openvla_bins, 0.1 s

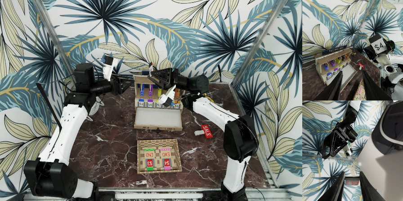R 5 -101 659, -93 -19 -31, 35 -22 -91, 31. L -96 -85 706, 83 -28 49, 56 33 -76, 44. Camera 879, 2 -62 -78

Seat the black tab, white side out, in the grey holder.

125 131 130 139 127 129 81 125 123 122 129 131 128 125
